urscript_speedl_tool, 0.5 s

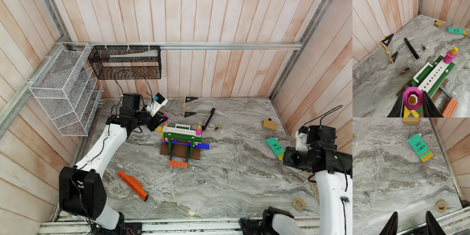R 438 654 329, 15 88 46, 95 0 -31, 38. L -53 641 525, 69 52 50, 58 0 -81, 25. Camera 887, 0 78 63, 100 0 0

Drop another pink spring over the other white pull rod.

speedl(in_tool([0.000, 0.000, 0.000, 0.00, 0.00, 0.00]), a=5) # right
rq_move(150) # right
speedl(in_tool([-0.012, 0.001, 0.006, 0.00, 0.00, 0.00]), a=5) # left
rq_move(255) # left
